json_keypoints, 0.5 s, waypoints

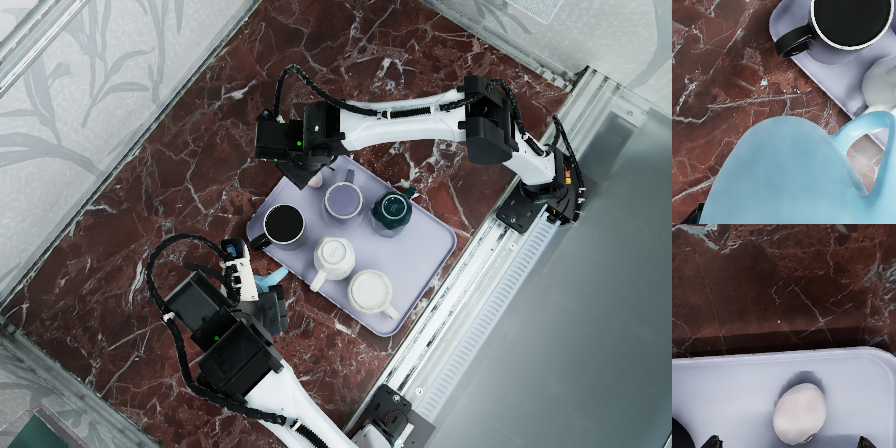R 415 -47 80, 24 0 -97, -8 -100 -2, 60. L 310 220 229, 27 -24 -93, -72 -70 -3, 75. Camera 167 168 1040, 12 -16 -98, -81 -58 -1
{"right": {"points": [385.9, -47.2, 196.6, 418.1, -7.2, 80.9, 411.4, -87.3, 79.3]}, "left": {"points": [278.0, 248.2, 341.0, 276.1, 186.5, 227.6, 344.4, 253.1, 230.4]}}

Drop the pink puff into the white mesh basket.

{"right": {"points": [379.6, -48.1, 192.3, 405.3, -12.1, 73.8, 397.0, -91.6, 74.8]}, "left": {"points": [280.4, 246.4, 329.8, 278.0, 190.2, 216.8, 334.8, 244.0, 215.9]}}
